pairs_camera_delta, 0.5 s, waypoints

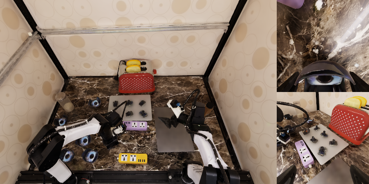R 147 110 816, -76 -24 61, 59 -65 48, 93. L -169 294 888, 3 61 79, 53 66 -53, 88. Camera 903, -3 -61 -79

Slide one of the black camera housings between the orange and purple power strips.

R: position x=+0 y=+0 z=+0 | L: position x=-3 y=+7 z=+2 rotation rx=-0.3 ry=-0.7 rz=-0.3 grip=-1
